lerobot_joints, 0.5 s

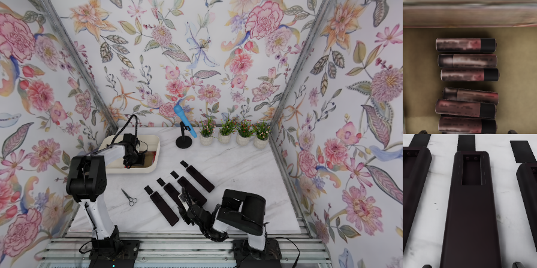R joints 68 107 22 54 21 12, 191 22 19, 62 61 -49, 70 -71 0, 59. L joints 1 114 76 -35 0 0, 429 314 35, 29 1 -96, 3 -100 -1, 60. Camera -112 -68 870, 68 0 -73, 0 -100 0
{"right_j1.pos": 68.2, "right_j2.pos": 107.3, "right_j3.pos": 21.8, "right_j4.pos": 54.4, "right_j5.pos": 20.7, "right_j6.pos": 12.5, "right_grip.pos": 63, "left_j1.pos": 0.9, "left_j2.pos": 114.2, "left_j3.pos": 76.2, "left_j4.pos": -35.0, "left_j5.pos": -0.3, "left_j6.pos": -0.4, "left_grip.pos": 64}

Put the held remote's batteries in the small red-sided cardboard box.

{"right_j1.pos": 64.2, "right_j2.pos": 76.6, "right_j3.pos": 38.2, "right_j4.pos": 3.6, "right_j5.pos": 15.5, "right_j6.pos": 12.2, "right_grip.pos": 64, "left_j1.pos": 1.5, "left_j2.pos": 103.2, "left_j3.pos": 87.6, "left_j4.pos": -54.8, "left_j5.pos": 0.0, "left_j6.pos": 0.6, "left_grip.pos": 64}
